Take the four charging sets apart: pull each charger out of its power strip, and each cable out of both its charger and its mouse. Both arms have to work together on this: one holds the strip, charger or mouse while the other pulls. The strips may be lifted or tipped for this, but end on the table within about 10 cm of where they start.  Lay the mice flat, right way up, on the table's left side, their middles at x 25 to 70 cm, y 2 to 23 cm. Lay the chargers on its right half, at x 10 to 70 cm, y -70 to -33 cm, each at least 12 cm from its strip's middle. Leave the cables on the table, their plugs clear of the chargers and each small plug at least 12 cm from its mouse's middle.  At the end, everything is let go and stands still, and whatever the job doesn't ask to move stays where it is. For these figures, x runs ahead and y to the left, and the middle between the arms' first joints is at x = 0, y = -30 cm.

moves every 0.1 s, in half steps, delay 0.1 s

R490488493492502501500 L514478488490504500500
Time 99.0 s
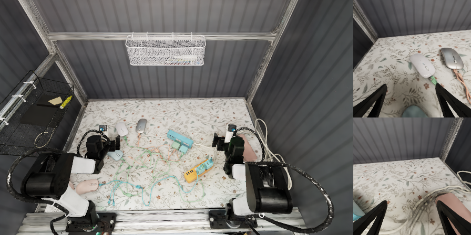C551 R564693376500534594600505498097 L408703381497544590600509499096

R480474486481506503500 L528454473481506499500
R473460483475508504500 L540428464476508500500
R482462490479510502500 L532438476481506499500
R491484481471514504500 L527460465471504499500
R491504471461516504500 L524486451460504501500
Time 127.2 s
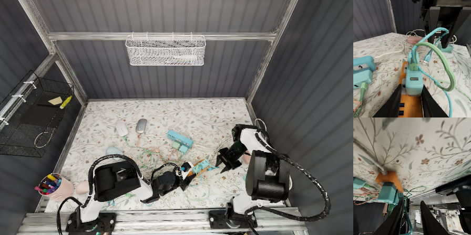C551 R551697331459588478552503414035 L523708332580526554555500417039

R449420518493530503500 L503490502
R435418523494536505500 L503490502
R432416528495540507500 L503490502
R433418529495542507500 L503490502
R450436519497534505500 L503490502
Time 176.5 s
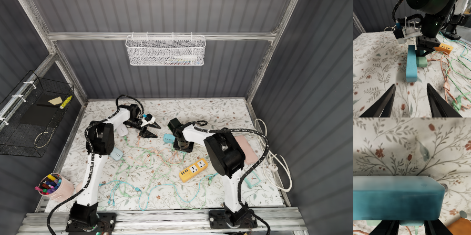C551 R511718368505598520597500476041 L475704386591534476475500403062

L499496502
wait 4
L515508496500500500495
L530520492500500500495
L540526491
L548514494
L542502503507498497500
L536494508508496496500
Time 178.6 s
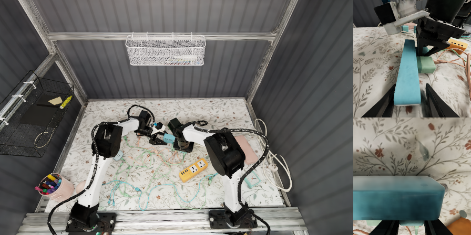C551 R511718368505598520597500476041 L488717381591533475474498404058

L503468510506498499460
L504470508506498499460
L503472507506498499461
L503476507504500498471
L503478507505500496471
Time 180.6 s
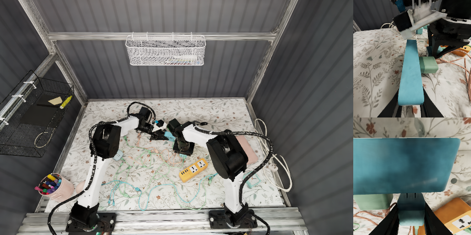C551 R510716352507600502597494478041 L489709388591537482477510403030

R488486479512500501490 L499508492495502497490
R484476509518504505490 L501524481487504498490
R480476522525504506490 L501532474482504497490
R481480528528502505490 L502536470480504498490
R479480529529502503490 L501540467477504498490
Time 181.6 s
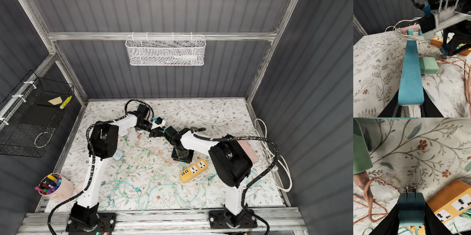C551 R509713349507599511597496475041 L489708386591537481476509403030

R482484526521500505490 L501540471480504498490
R486486524518500505490 L499540473480504498490
R487486522517498504490 L500538476481504496490
R485486521517498504490 L500538476481504496490
R486488520514498505490 L500538478482504497490
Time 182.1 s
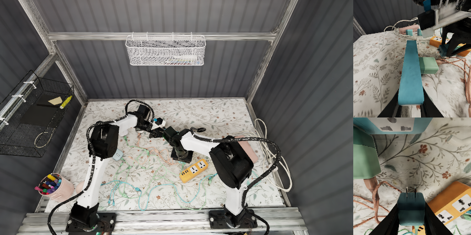C551 R508712350507598516597498475041 L489708385591536480476507403030

R490492515509498504490 L500540478484502499490
R496498509 L500540483486502500490
L499532487489502502490
L498518496
hold
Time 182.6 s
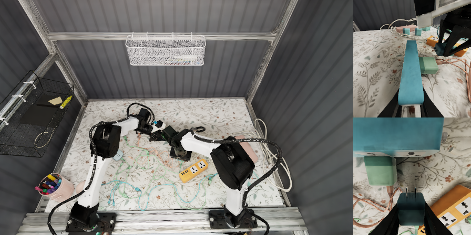C551 R507711352505598521597501475041 L489715382591534475475498403030

L501486508
L502484511507498497490
L501488508
L499490504
L499492502
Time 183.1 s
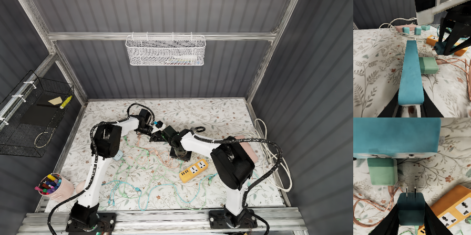C551 R507711352505598521597501475041 L489714382591533476474500403030

L500492500
L498492499
L500490500
L500488500
L502486501
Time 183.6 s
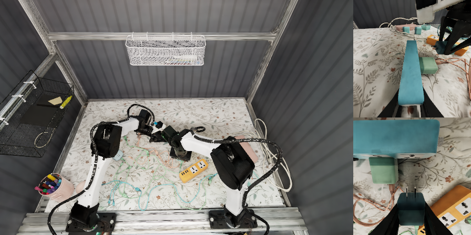C551 R507711352505598521597501475041 L489715382591533476475498403030

L500486503
L500492503
hold
hold
hold
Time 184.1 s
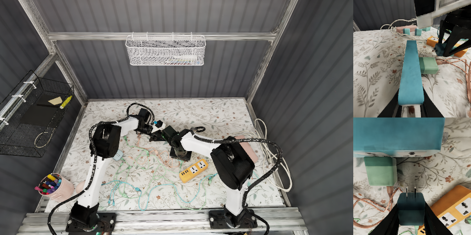C551 R507711352505598521597501475041 L489713382591533476475500403030

R499496504489512505490 L500504500499502502529
R500492510481524509490 L500504500499500502529
R496486519472536515490 L499504502500500500526
R493488524469542517490 L497512500
R494494513467538516490 L482488505501492506500
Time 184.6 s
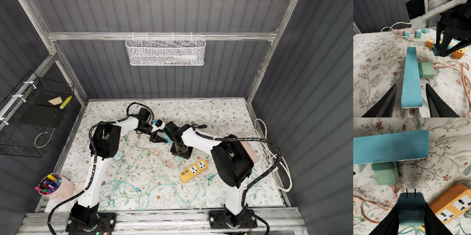C551 R507708356502599513593503463041 L489711382592531476474500403058

R494498501468534514490 L470464508501484506500
R495498497469532513490 L459438510501476506500
R491496499471532514490 L451422524504470505500
R492494501471532514490 L447422534504466505500
R492494501471532514490 L449432535503466507500
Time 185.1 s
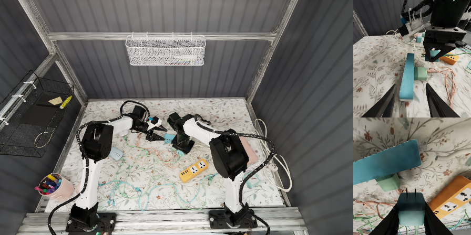C551 R507706358495600498584503446041 L484697382594530485484501401058

R493488500475526512490 L460442519499460509500
R493484500479522510490 L473444503496454512500
R492488497484514506490 L483460503498460510500
R492484497488510504490 L506462499500458510494
R495482497489508502490 L521472488499452512494
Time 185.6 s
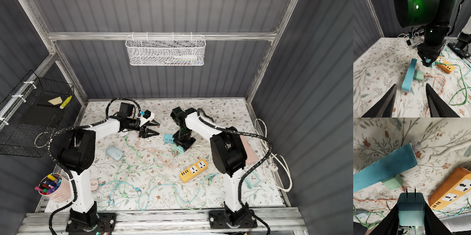C551 R507703359490599491578503437041 L478684379595532502502499400057

R497486498490506500490 L523494482496458512500
R496484499492506501490 L530480482499454512495
R497482498492504501490 L527470490502448511495
R497486498492504501490 L515482493500452510500
R497482498493504500490 L517476490500448510495
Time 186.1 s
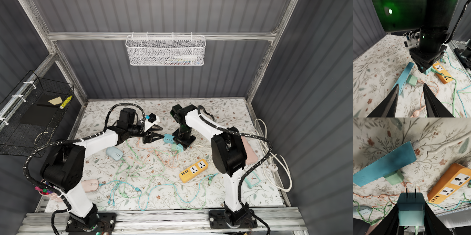C551 R507698359489599490577502437041 L485678367590539519522496403049

R498478499493504500490 L519476487499444509495
R498480499493504500490 L511488491499448509500
R497490500493504500490 L515480486499446509495
R497500498493504500490 L514476488499442509495
R497506498493504500490 L505488493497446508500
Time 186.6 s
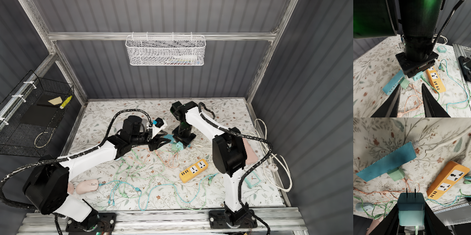C551 R507694359489599490577502437041 L492671357583543536541496409040

R497506500494504501490 L506488485496444509495
R496506502494504501490 L503492482494438513495
R496506502494504501490 L496498492494442513500
R497504500 L503496492496442512495
L504490501499438509495
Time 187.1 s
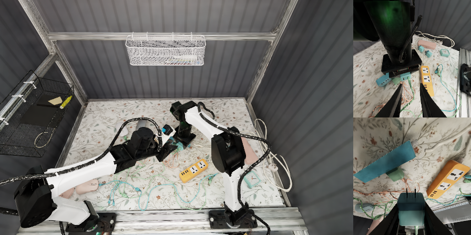C551 R507695359489599487576500436041 L499668345572550548557495418033

L503512519503446507495
L501536533504460505500
L495558545504468505500
L491548548505474503500
L493538541507478500500
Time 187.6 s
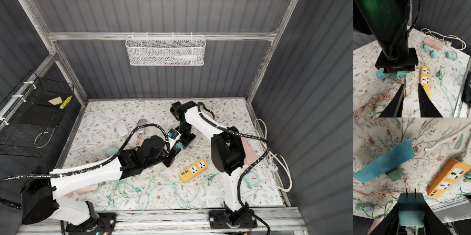C551 R507695359489598486576500435041 L502672343562554557569497428028

L496528541508482499500
L497530542508482499500
L496534541507482500500
L495534538507484500500
L495530535507484500500
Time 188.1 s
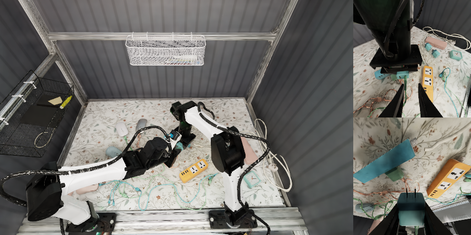C551 R507695359489598486576500435041 L503676345562553558570497428028

L495530535508484499500
L495528535507484500500
L491526533507484500500
L490520532507484500500
L488514531507484500500
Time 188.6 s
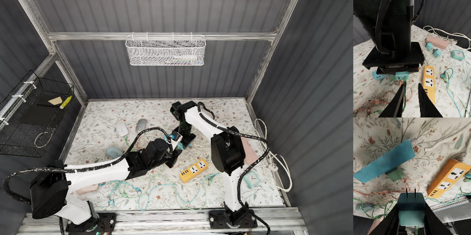C551 R507695359489598486576500435041 L504678346562553558570497429028

L488514531507484500500
L488514531507484500500
L488516531507484500500
L489514526504486501500
L492508519504490501500
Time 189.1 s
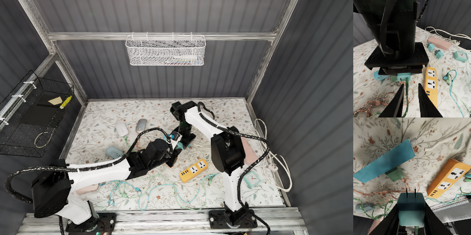C551 R507695359489598486576500435041 L503680348559552561573498431028

L496498509503494500500
L498498503
hold
hold
hold
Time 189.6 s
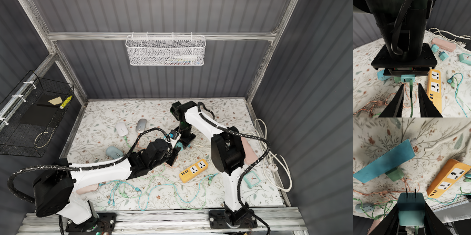C551 R507695359489598486576500435041 L502680350557551564575499434028

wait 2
L503520502
L507534507498500503500
L509542509
L509538509496498502500
R496498499 L507534505
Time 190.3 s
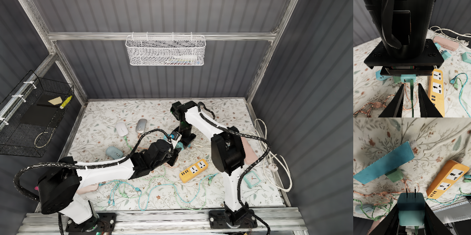C551 R507695359490599487576499435041 L503684351557551565575499434028

R494498498 L504528501
R494498498 L504528501
R496498499 L504524501
L508520503
L508518503
